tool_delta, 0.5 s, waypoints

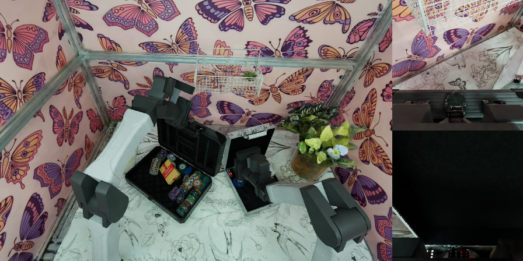R 198 787 518, -29 47 83, 94 -1 34, 28. L -40 541 558, 47 63 62, 80 -1 -60, 19. Camera 822, 1 72 69, 100 -2 0

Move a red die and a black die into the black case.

R566498435501500500495 L501500501501500499481
